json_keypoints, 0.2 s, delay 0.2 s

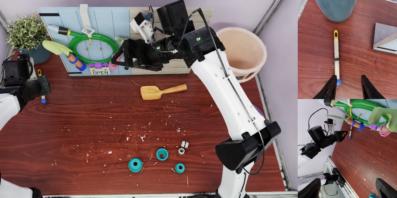R 374 18 323, 13 77 -62, 36 -62 -70, 87. L 424 346 100, 61 6 -79, 23 -97 10, 41. Camera -7 -7 861, 44 -6 -90, -2 -100 5
{"right": {"points": [359.1, -74.7, 397.6, 354.8, 51.1, 360.5, 393.6, -14.6, 286.1]}, "left": {"points": [351.7, 338.5, 194.8, 431.5, 316.5, 102.8, 417.4, 375.6, 96.7]}}

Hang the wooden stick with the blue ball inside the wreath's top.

{"right": {"points": [359.1, -74.7, 397.6, 354.9, 51.4, 360.8, 393.8, -14.8, 285.9]}, "left": {"points": [358.2, 352.2, 180.2, 407.8, 337.5, 68.0, 390.6, 393.5, 68.4]}}
